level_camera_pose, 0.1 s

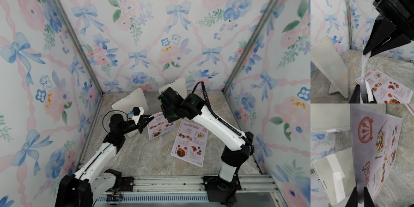R 47 567 411, -25 80 54, 34 60 -72, 8. L -32 594 390, 90 2 43, 43 -2 -90, 8. Camera 885, -1 77 64, 100 2 0
R512642353475580554534560428008 L492648348590502543543498410008

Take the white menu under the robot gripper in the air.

R512642353475580554534560427028 L492648347590501543543498410000
